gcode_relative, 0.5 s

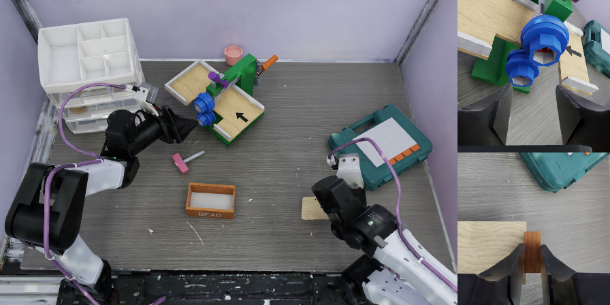R 189 -303 122, 70 -35 -62, -11 -91 39, 17. L 405 103 163, 71 -69 -11, -57 -67 48, 47. Camera -153 4 980, 49 -1 -87, -1 -100 0

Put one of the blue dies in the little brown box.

T1 G91 G1 X0.0 Y0.0 Z0.0 A0.0 B0.0 C0.0 S0.8
T2 G91 G1 X0.6 Y-0.8 Z1.1 A0.2 B-0.3 C-0.1 S46.3
